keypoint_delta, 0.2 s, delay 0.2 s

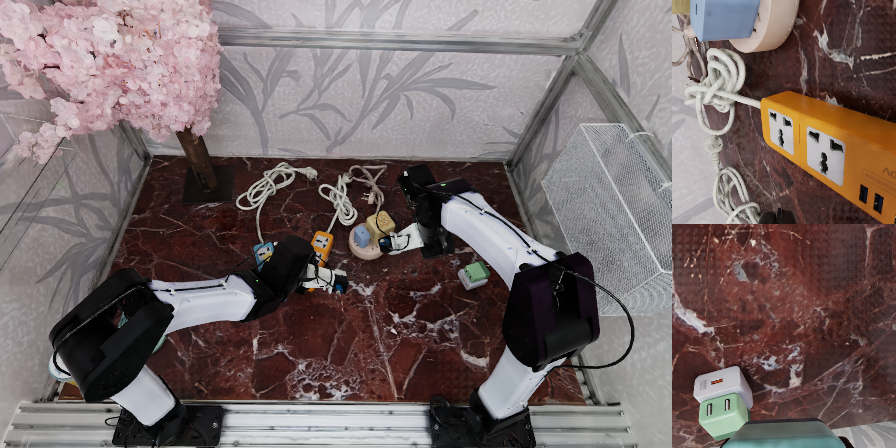R 241 718 450, 28 93 25, -17 -21 96, 41. L -42 758 437, 31 60 73, -23 80 -56, 0. Camera 854, 2 82 57, 100 -2 0

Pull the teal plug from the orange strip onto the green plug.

R545533484582450511575469485 L500501500501501500501501500
